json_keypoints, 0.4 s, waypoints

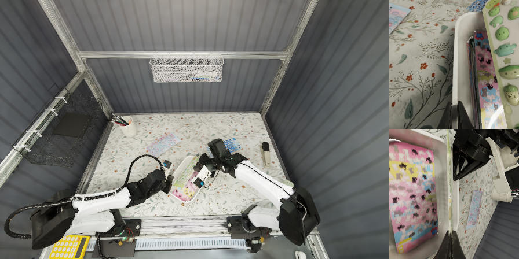R 223 -59 153, 18 70 -69, 40 59 70, 3. L 216 68 66, 61 -46 -65, -53 -84 10, 6. Camera -126 -47 876, 64 -1 -77, -2 -100 0
{"right": {"points": [201.5, -143.2, 235.3, 218.1, -65.6, 144.6, 227.4, -52.1, 160.8]}, "left": {"points": [143.0, 123.0, 144.0, 209.1, 57.2, 67.4, 223.0, 79.4, 64.8]}}

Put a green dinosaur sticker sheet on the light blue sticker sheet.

{"right": {"points": [260.9, -175.3, 224.0, 309.0, -101.7, 141.8, 319.0, -93.8, 157.1]}, "left": {"points": [143.0, 122.9, 144.1, 210.8, 59.9, 67.1, 221.3, 76.8, 65.1]}}
